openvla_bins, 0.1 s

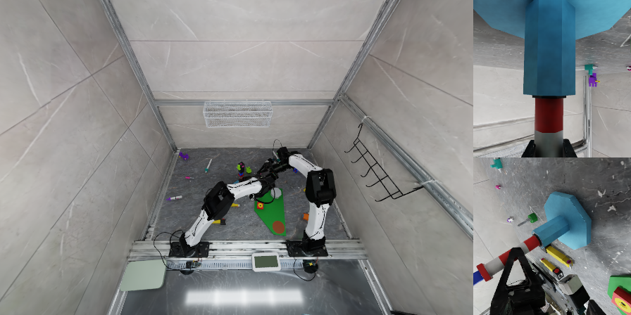R 159 112 914, -81 44 38, 58 70 42, 61. L 31 142 912, -52 -21 83, -80 45 -39, 20. Camera 910, 0 -65 -76

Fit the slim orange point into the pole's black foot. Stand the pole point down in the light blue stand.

128 128 128 128 128 128 163 128 129 127 128 127 129 157
